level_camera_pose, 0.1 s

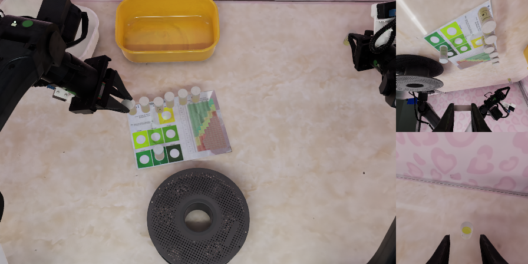R 396 806 579, -21 46 86, 97 1 23, 38. L -126 713 355, 62 79 -4, 20 -11 97, 22. Camera 877, 2 92 38, 100 -2 0
R599701395479546586597501523038 L469678339562579496520489597022

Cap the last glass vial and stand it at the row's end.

R599702396479544587597500523038 L468678335563577490517499598000
